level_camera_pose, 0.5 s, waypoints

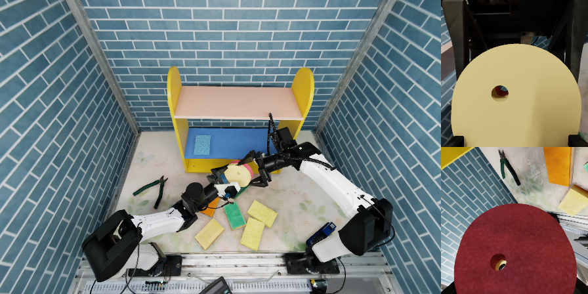R 88 616 375, -87 47 -11, 45 71 -54, 83. L 52 651 391, 77 -4 64, 47 71 -53, 82. Camera 894, 0 77 63, 100 0 0
R522654344413547489545571446083 L513663348577496564547571447082

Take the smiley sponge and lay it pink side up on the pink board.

R522654345413548491545572447042 L513662348577495564548571447094
